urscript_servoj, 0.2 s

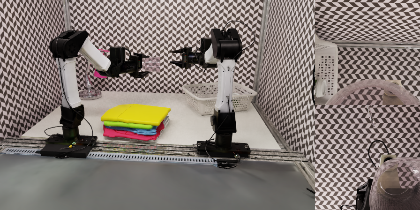R joints 10 95 60 34 -63 91, 402 -84 298, 31 95 -1, -3 -1 -100, 43. L joints -29 89 45 42 13 -90, 397 45 258, 74 -67 -4, 4 -1 100, 71. Camera -955 -148 541, 93 10 -34, 10 -99 0
servoj([0.1733, 1.6582, 1.0556, 0.6006, -1.0944, 1.5838]) # right
rq_move(134) # right
servoj([-0.5073, 1.5508, 0.7917, 0.7249, 0.2323, -1.5635]) # left
rq_move(55) # left

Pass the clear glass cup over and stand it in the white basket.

servoj([0.1735, 1.6581, 1.0620, 0.5818, -1.0933, 1.5723]) # right
rq_move(137) # right
servoj([-0.5082, 1.5552, 0.7920, 0.7415, 0.2409, -1.5583]) # left
rq_move(69) # left
